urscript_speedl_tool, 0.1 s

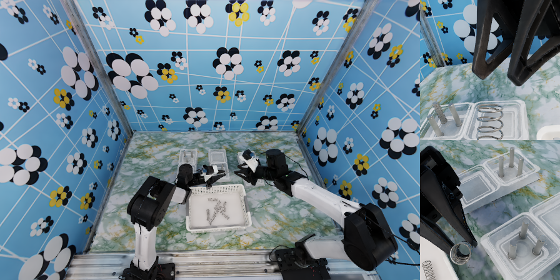R 138 691 427, -78 47 40, 49 6 87, 34. L 68 725 427, 97 2 24, 23 24 -94, 15. Camera 878, 1 75 66, 100 -1 0

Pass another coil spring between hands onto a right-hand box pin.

speedl(in_tool([0.000, 0.000, 0.000, 0.00, 0.00, 0.00]), a=5) # right
rq_move(160) # right
speedl(in_tool([-0.001, 0.003, -0.002, -0.03, 0.02, -0.01]), a=5) # left
rq_move(255) # left
